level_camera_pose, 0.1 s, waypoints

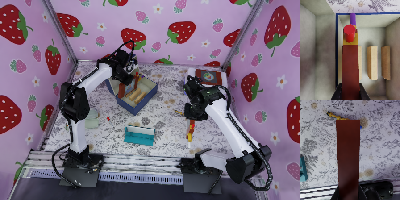R 215 707 375, 6 98 20, 98 -2 -18, 20. L -118 752 639, 25 90 36, 79 3 -61, 20. Camera 911, 1 83 56, 100 -1 0
R554677344506598520598498482020 L471688410525590536579503439020

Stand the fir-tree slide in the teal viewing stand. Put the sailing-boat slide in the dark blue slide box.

R545674344497598520600502508000 L468692406520593530579502439000
